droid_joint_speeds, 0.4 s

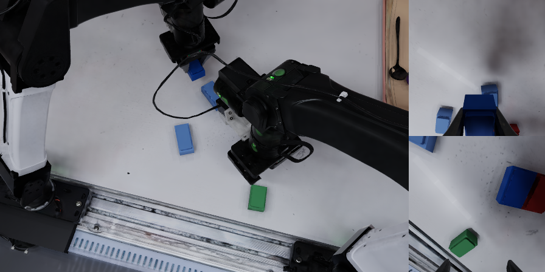R joints 54 88 59 -64 2 3, 146 -112 89, -2 -5 -100, 77 -64 1, 64. L joints -34 120 99 -67 0 -75, 336 72 88, 2 -2 -100, 66 -75 2, 31. Camera -97 -71 720, 40 11 -91, 25 -97 -1

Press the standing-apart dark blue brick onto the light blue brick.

[0.07, -0.10, -0.08, 0.00, 0.00, -0.43, 0.28, -0.27, 0.15, 0.02, 0.15, -0.02, -0.37, 0.81]
